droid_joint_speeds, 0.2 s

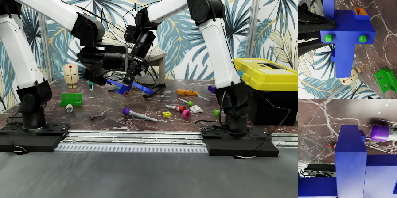R joints 46 114 96 -66 -33 70, 210 49 138, -36 44 -82, -44 -86 -27, 18. L joints -92 76 46 -65 -63 16, 144 110 168, 88 -1 -47, -43 37 -82, 40. Camera -658 -73 354, 95 4 -32, 4 -100 0

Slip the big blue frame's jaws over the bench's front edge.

[0.00, 0.00, 0.00, 0.00, 0.00, -0.01, 1.00, 0.21, -0.12, -0.18, 0.54, -0.03, 0.60, 0.58]
